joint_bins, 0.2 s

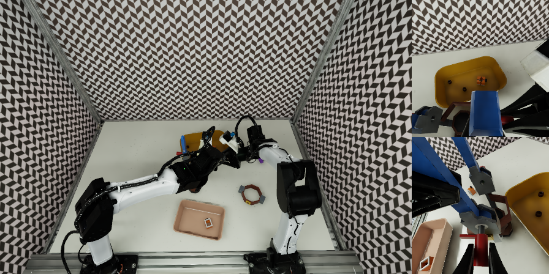R joints 6 107 72 -33 -66 -45, 367 -107 154, 4 92 -38, 92 -18 -34, 14. L joints -57 106 83 -13 -42 -25, 366 -60 215, 88 -15 -45, -18 -98 -1, 12. Camera -114 -56 892, 63 0 -77, -1 -100 -1

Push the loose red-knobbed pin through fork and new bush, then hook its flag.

130 126 125 136 130 131 0 127 130 130 127 127 128 67
